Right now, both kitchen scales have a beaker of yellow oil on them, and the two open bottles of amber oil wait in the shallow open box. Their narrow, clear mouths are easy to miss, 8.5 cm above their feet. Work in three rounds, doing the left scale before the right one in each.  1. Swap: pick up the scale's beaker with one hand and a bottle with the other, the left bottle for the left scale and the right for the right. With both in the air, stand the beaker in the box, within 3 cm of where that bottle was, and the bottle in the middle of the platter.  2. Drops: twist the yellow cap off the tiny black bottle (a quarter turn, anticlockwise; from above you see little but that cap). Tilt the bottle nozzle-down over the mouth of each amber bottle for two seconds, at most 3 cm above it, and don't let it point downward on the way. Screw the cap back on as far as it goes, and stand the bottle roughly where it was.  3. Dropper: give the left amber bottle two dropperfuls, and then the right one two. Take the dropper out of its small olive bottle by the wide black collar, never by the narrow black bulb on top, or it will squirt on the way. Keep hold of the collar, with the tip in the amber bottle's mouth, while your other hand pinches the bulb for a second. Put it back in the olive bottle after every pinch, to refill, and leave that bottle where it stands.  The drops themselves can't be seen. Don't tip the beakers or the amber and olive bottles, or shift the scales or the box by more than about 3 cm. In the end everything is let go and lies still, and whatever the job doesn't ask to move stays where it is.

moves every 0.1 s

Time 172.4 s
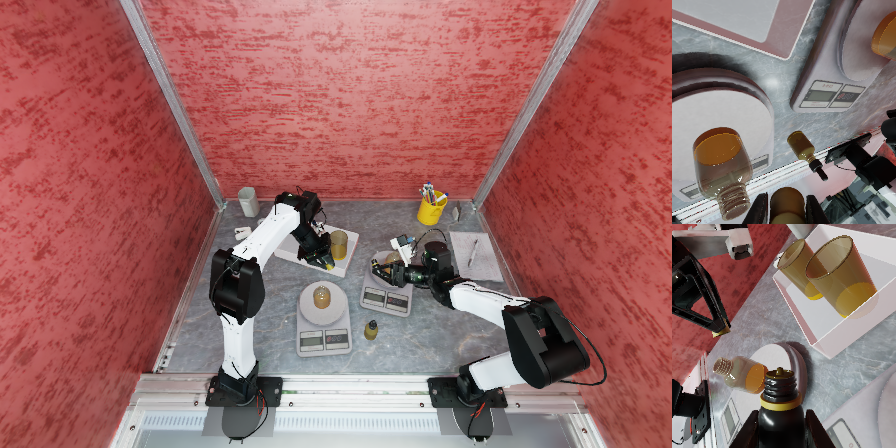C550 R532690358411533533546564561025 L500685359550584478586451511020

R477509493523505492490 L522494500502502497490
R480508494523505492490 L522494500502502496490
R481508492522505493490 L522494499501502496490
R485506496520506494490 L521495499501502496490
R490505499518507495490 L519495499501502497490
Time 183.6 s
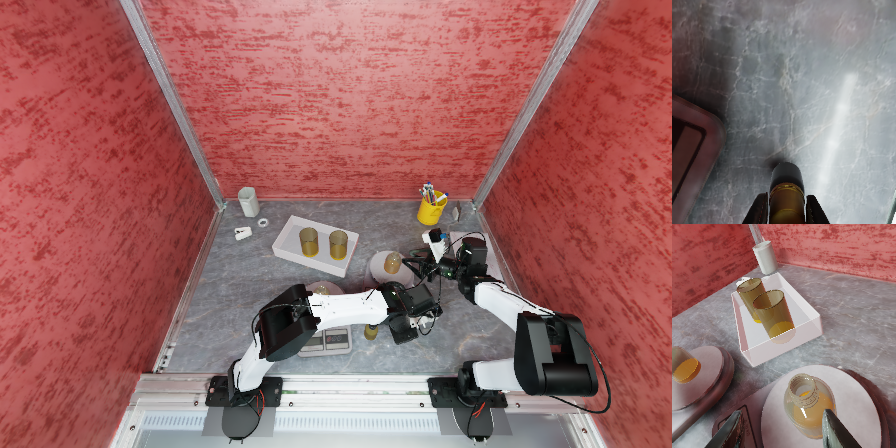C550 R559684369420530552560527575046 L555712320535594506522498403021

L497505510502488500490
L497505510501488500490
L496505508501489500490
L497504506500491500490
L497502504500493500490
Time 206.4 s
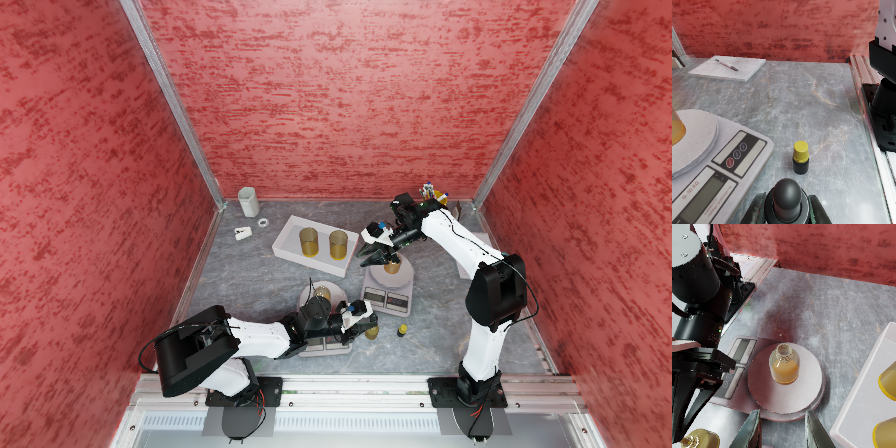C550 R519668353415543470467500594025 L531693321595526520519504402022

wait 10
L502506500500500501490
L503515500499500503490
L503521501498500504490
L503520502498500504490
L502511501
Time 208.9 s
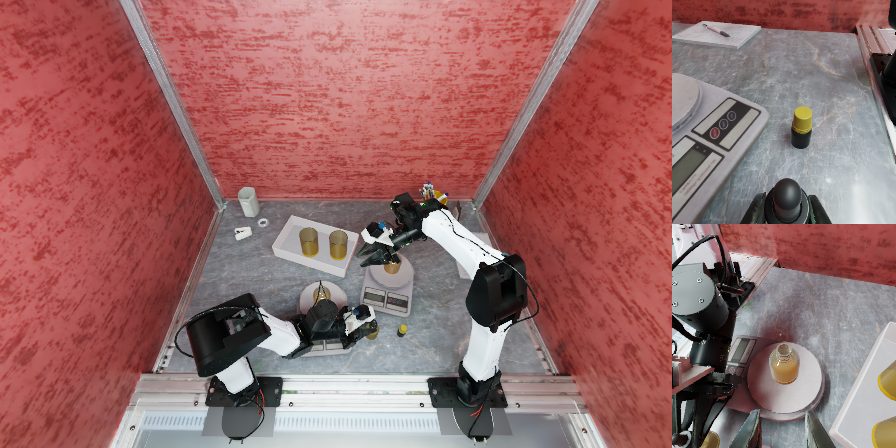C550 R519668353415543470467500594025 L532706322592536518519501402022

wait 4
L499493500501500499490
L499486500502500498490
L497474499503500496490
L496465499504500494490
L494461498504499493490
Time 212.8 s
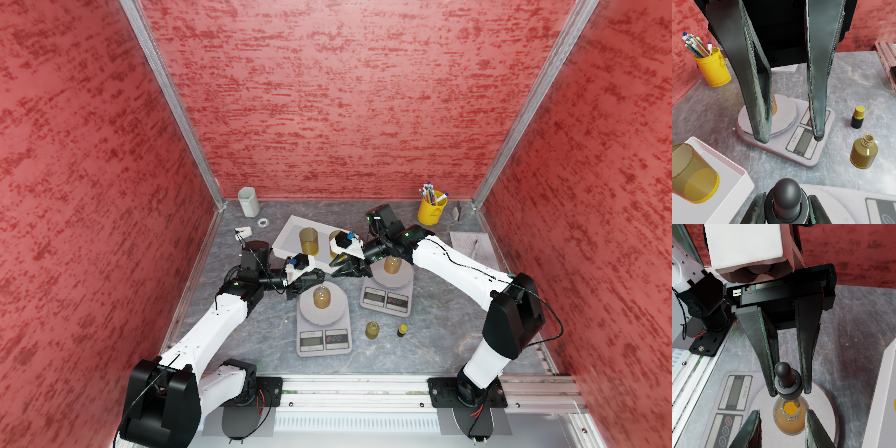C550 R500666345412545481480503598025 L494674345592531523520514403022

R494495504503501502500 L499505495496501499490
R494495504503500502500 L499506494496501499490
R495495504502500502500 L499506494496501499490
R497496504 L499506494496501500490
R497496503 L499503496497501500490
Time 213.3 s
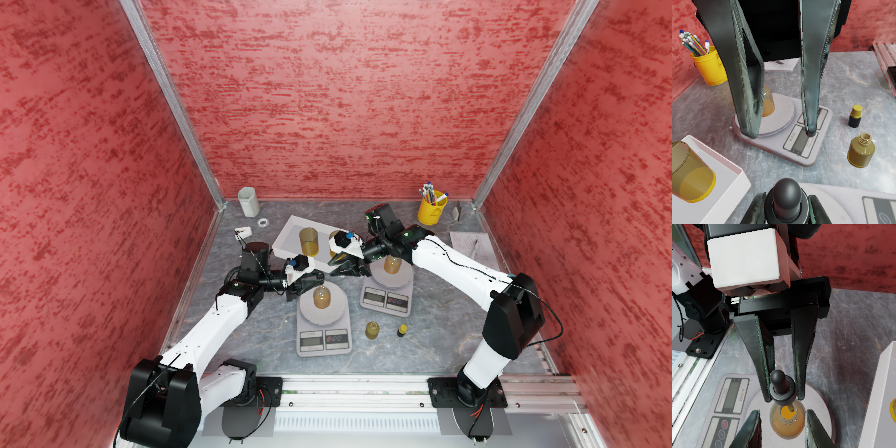C550 R499665345412544482480501598025 L494675344592531522519512403022

R498498503 L499501497
R499501502 L500501498
R499503501
R500504500
R500504500
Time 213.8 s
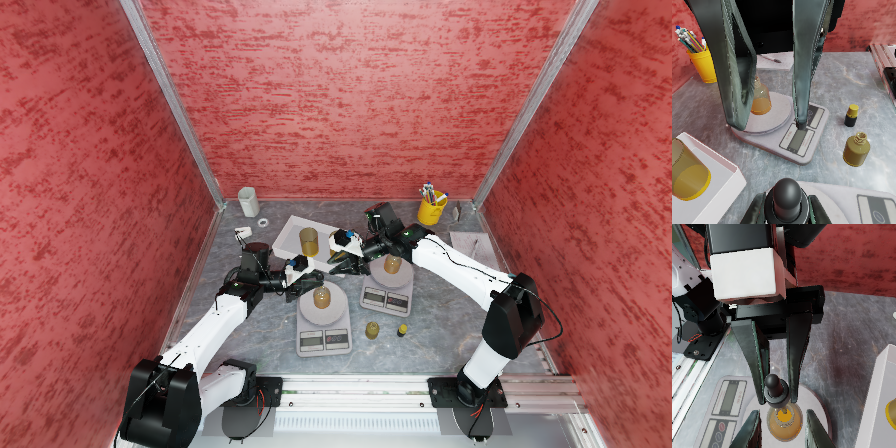C550 R498664346411543482481500598025 L494675343592532521519510402022

R500503500
R500502500
hold
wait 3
R497504499 L500502502499500500490
R493507498 L501506502498500500490
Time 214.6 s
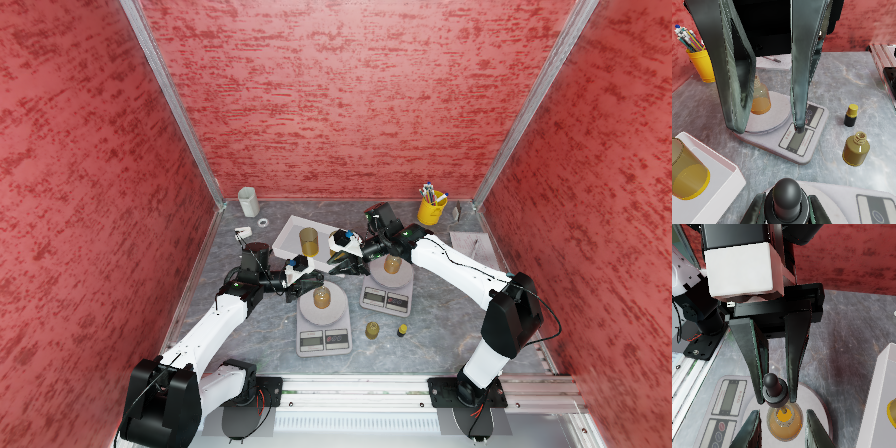C550 R498665346412543482481501598025 L494676343592532521519509402022

R490511497 L501509503496500501490
R488515497 L501512503495500501490
R490519498 L500512504495500501490
R491520499 L500511503495500501490
R493517500 L501509503496500501490
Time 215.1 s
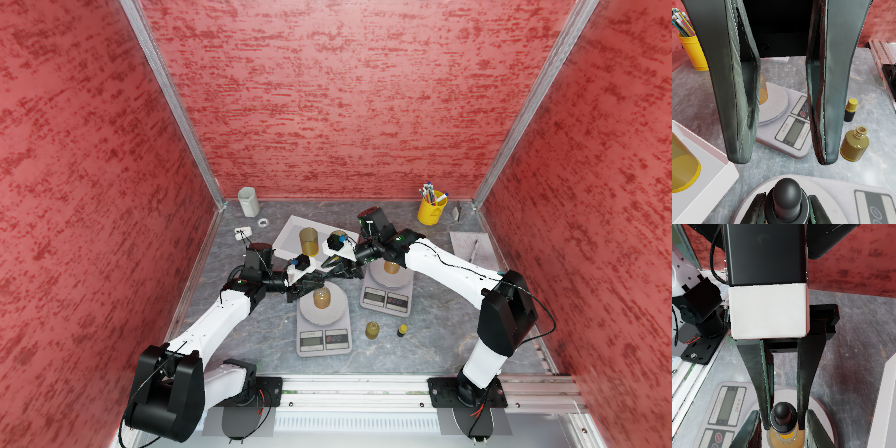C550 R494668345412542481479501598025 L494680344592535519519503402022

R495515500 L501505501
R496514501 L500502501
R496516500
R496517500
R496516499
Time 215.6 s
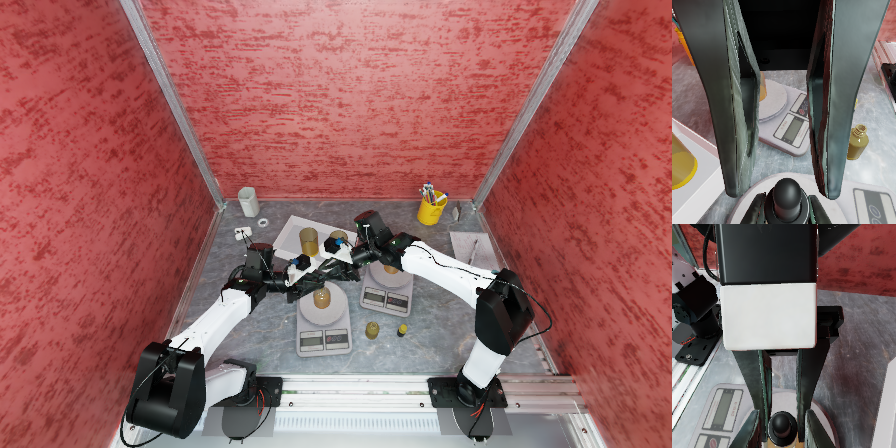C550 R492671344411542481479500598025 L494681344592535518519502402022

R498513500
R499510500
R501509500
R501509500
R501509499
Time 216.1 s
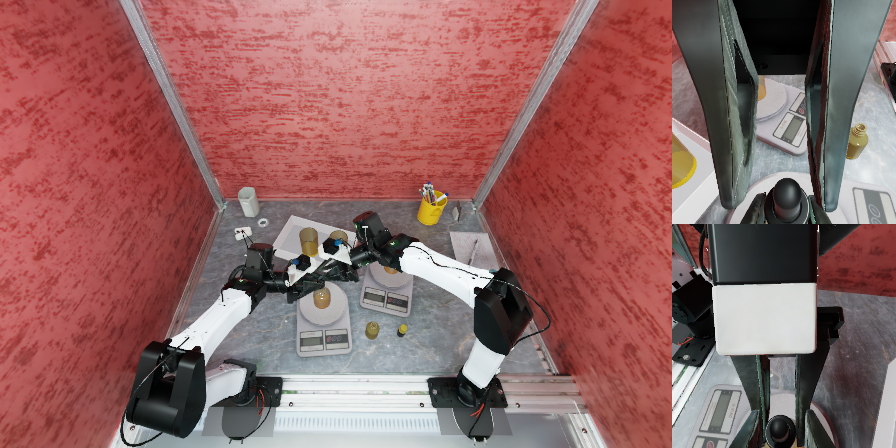C550 R491672345411542482480500598025 L494681344592536518519502402022

R501509499
R501508499
R500505500
R500502500
hold
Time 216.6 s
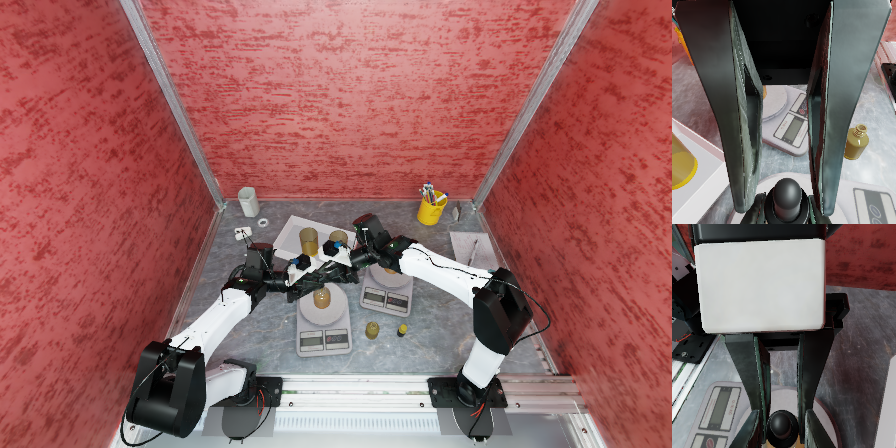C550 R492674345412543482481501598025 L494681344592535518519502402022

hold
hold
R500500500500500500475
R500500500500500500475
R500500501501501500490
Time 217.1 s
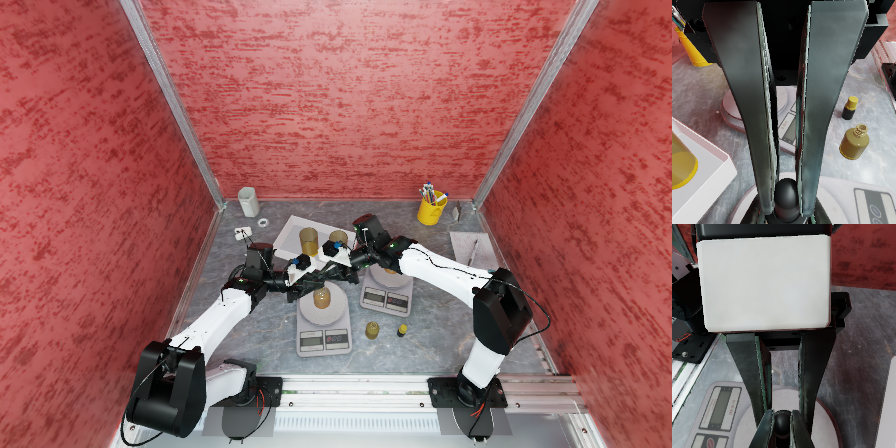C550 R492674344412543482480501598007 L494681345592536518519502402022

R500500500500500500494
R500499500500500500495
R500499500500500500495
hold
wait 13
R500499501500501500520
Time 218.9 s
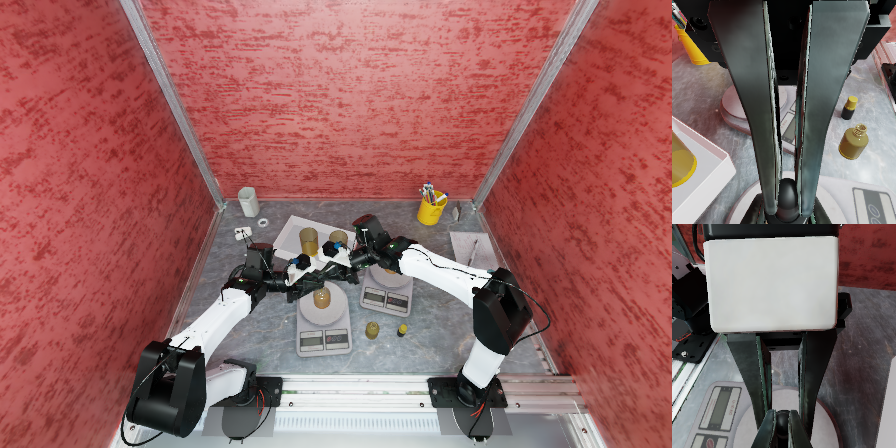C550 R491674344412543482480501598008 L494681345592536518519501402022

R500499501500501500520
R511491503500501500515
R521482505
R525477504 L500494497501499499490
R526471503503498503500 L499485495505499498490
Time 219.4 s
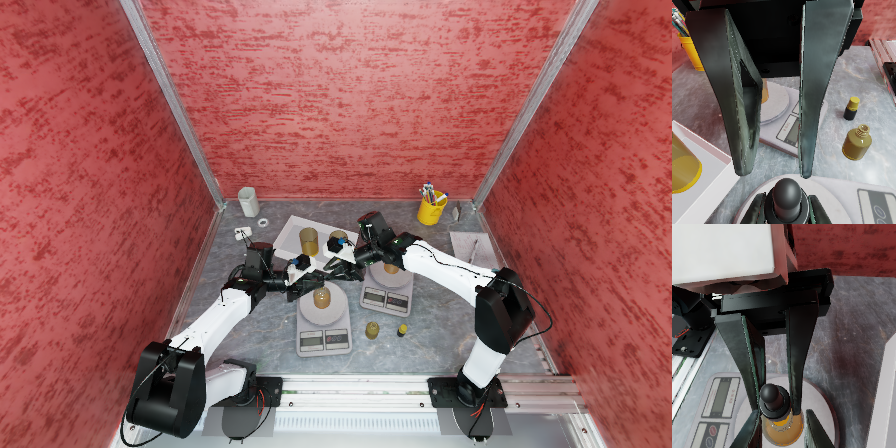C550 R496674347413546485485504599024 L494679345592534519518506402022

R519472497503495504500 L498476492509499497490
R512478493502494504500 L498472491511499497490
R508484493502494504500 L504478488509499497490
R507487493501494504500 L511484486506500497490
R506487495502495504500 L523498483500499498490
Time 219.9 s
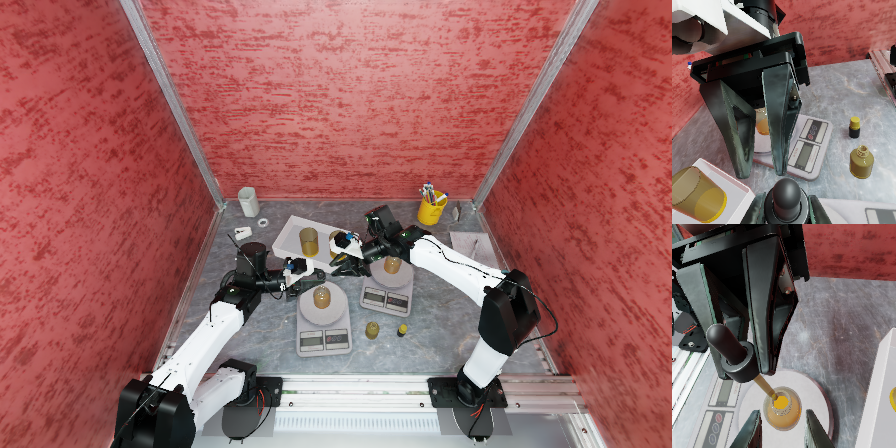C550 R500670348413546483482503598024 L496667340594525522516524404022

R505486496502495504500 L530511483495497498490
R505488496502495504500 L531518487492495499490
R509489498501495504500 L531519492491493499490
R513490501501496503500 L531516494492491498490
R515491502500496503500 L533517494492491498490
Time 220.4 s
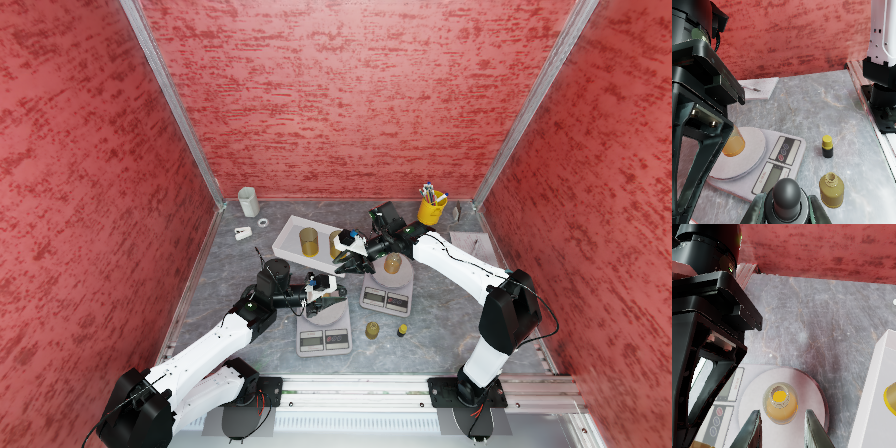C550 R503668349413546482481501598024 L511671329596524515511519402022

R522492506500495503500 L533519495492490498490
R529494508500494503500 L533518496492490498490
R534496510499494503500 L532517497493490498490
R536498508498493502500 L529517498494490497490
R532498504498493503500 L525516499494490497490
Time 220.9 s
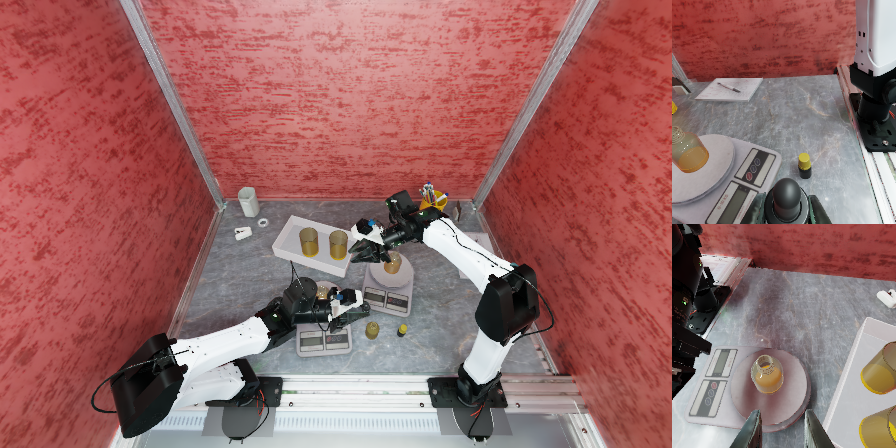C550 R514666357413546483480499598024 L526677322596525513511512401022

R528497500498493503500 L520515501495490497490
R518497494497493503500 L512509504496491497490
R512497493497494504500 L506511506497491498490
R507497493497495504500 L503514506498492498490
R507497494497496504500 L503519504497494500490
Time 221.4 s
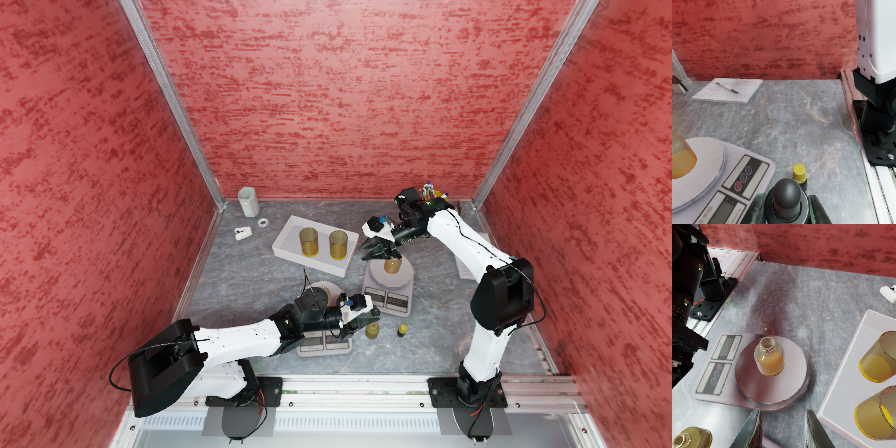C550 R521666358414547479476499597024 L531681320596523516515509401022

R505496496497497504500 L501517504497495500490
R503495496497498504500 L499513505498495500490
R501496496497498504500 L498512504498495499490
R500496496497499504500 L498515504498495500490
R500496497497499504500 L497518503498495501490
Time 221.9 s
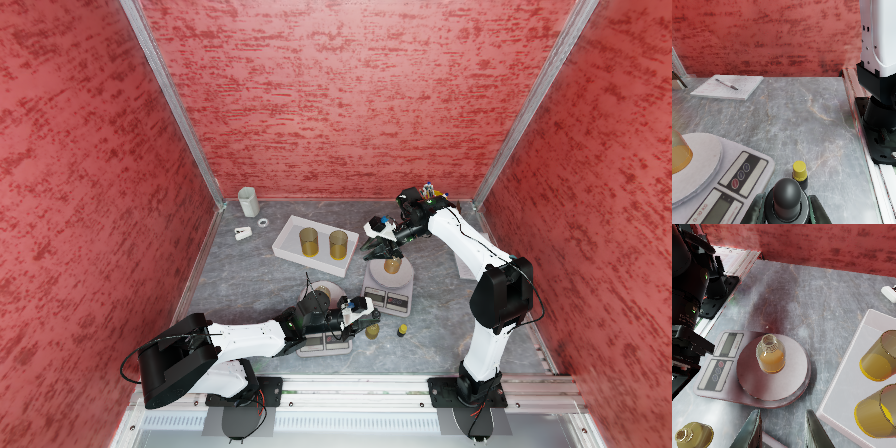C550 R522666358414547478475499597024 L532684321596522517516509402022

R500496497497499504500 L497517503498496501490
R500496497498499504500 L497513503498496500490
R500498498498499503500 L497510503498496500490
L497508503498496500490
L497508503498496501490
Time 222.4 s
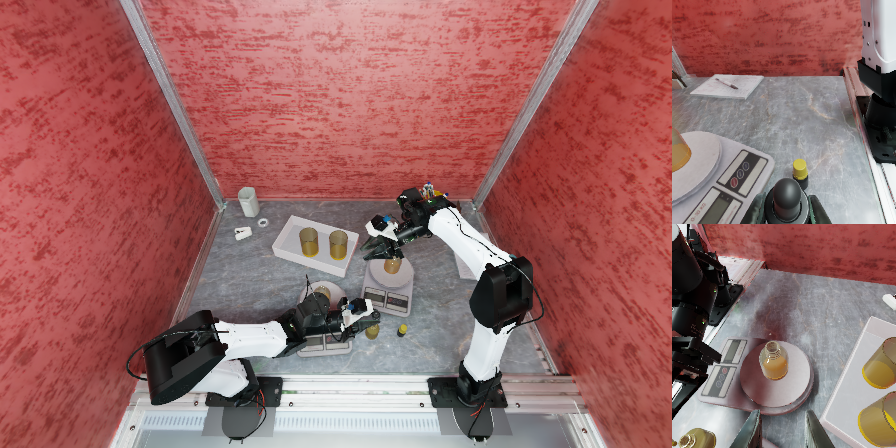C550 R522665357413543476474500597024 L532685321596521517516509402022

L497510503497496502490
L497511503497496502490
L497509502497496502490
L498506501498497501490
L499502501
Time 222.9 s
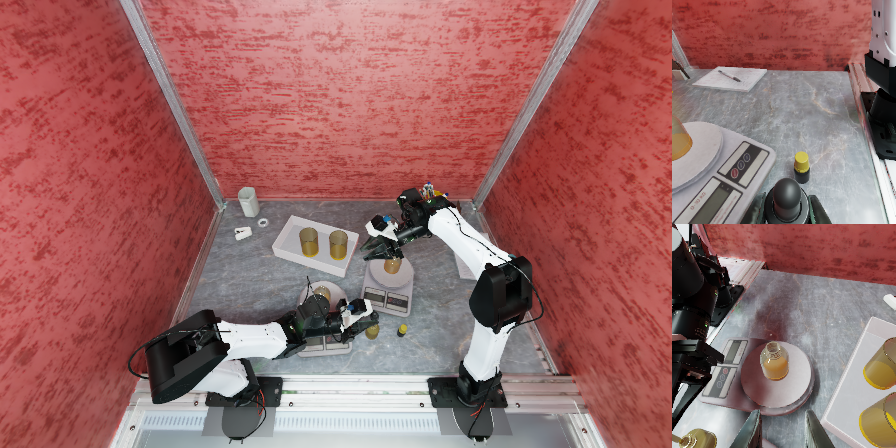C550 R522665357413543476474500597024 L531688321595523520519507402022

hold
hold
hold
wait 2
L501504500
L501506500499501502490
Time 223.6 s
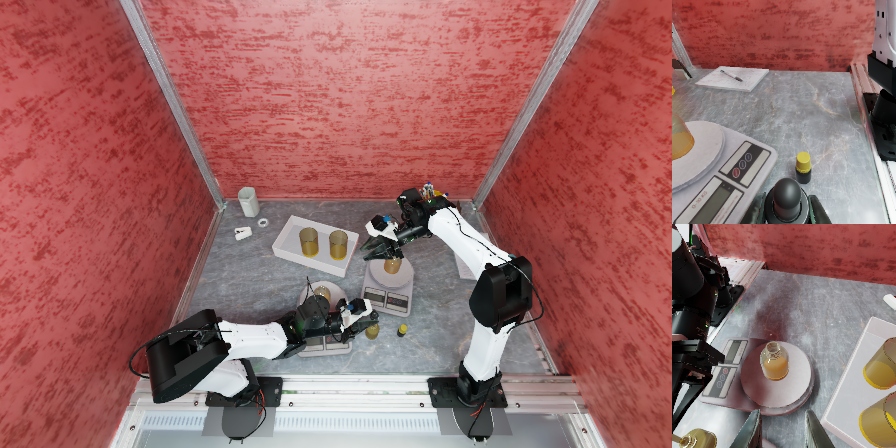C550 R522665357413543476474500597024 L531688322595523521520507402022

L501506500
L501505500
L502508500
L502509500499501502490
L501506500
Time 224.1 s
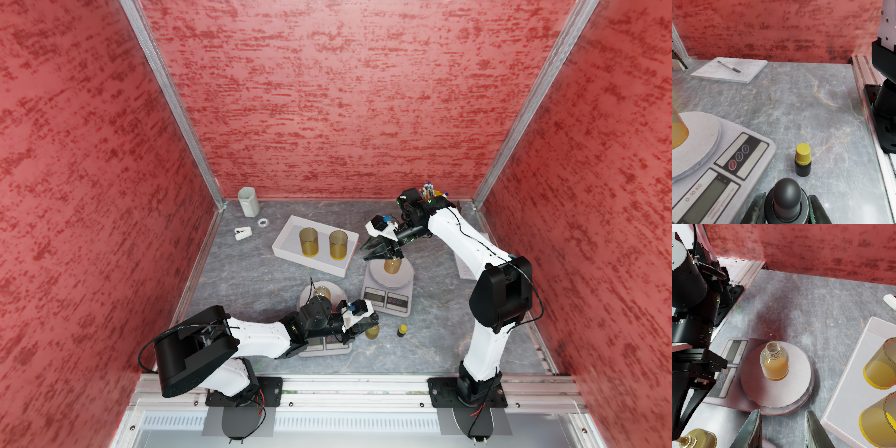C550 R522665357413543476474500597024 L532692322594526520520506402022

hold
hold
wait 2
L502508500499501501490
L503516501498501503490
L503521501498500504490
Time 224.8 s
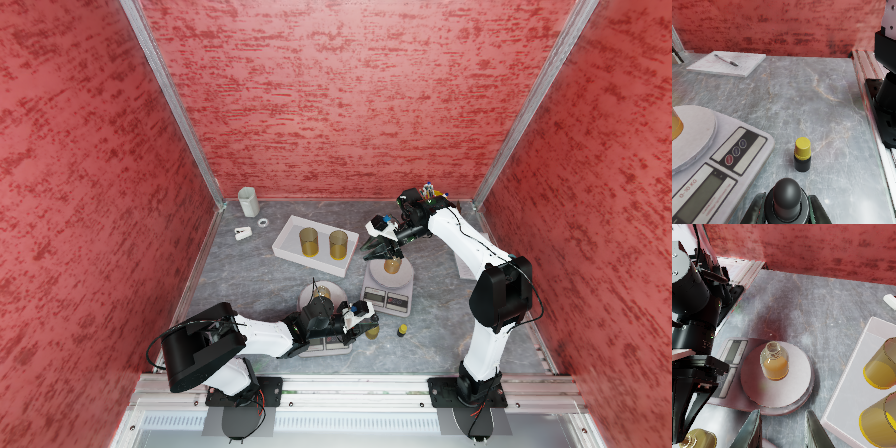C550 R522665357413543476474500597024 L532696322594529520519504402022

L502519501498500504490
L502509501
L501508501500500501490
L501507501500500501490
L501509501499500501490
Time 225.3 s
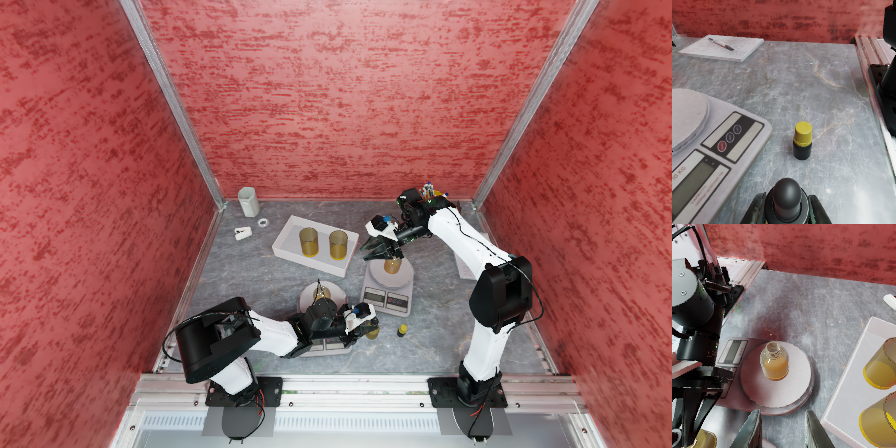C550 R522665357413543476474500597024 L532701322593533519519503402022

L500506500
L500506500499500501490
L500506500
L500508500499500502490
L500509500
